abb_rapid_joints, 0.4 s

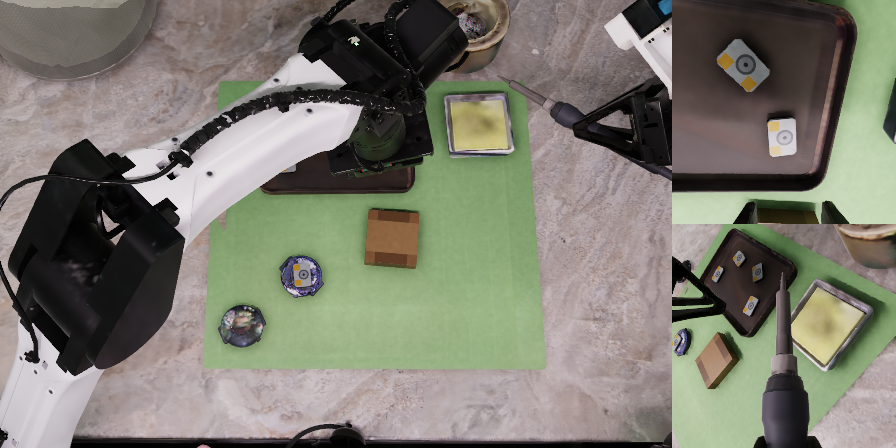R joints -11 106 72 -56 -52 -44, 350 -240 124, 17 77 -62, 61 -58 -55, 18. L joints -44 129 108 -57 0 -55, 344 -39 64, 15 -14 -98, 15 -97 17, 34. Camera 0 5 859, 32 1 -95, 0 -100 -1
T_ROB_R: MoveAbsJ [-10.8,105.5,72.2,-55.9,-51.5,-43.8], vmax, fine, tool0;
T_ROB_R: g_MoveTo 18.0;
T_ROB_L: MoveAbsJ [-43.8,129.2,107.7,-57.0,0.4,-54.5], vmax, fine, tool0;
T_ROB_L: g_MoveTo 33.7;

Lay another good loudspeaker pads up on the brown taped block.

T_ROB_R: g_MoveTo 0.0;
T_ROB_L: MoveAbsJ [-43.5,134.2,109.0,-52.6,0.2,-54.2], vmax, fine, tool0;
T_ROB_L: g_MoveTo 34.3;
